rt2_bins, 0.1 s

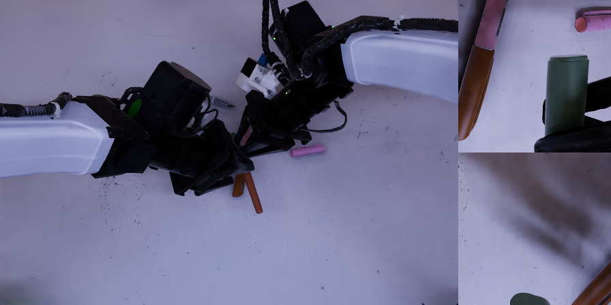R 282 -12 83, -17 62 -76, 22 -73 -65, 16. L 245 -3 80, 19 -63 -75, 23 -72 66, 32. Camera -109 1 695, 53 1 -85, 2 -100 0

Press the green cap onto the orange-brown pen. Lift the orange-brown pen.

0 128 128 128 128 129 128 255 127 133 132 129 128 128 165
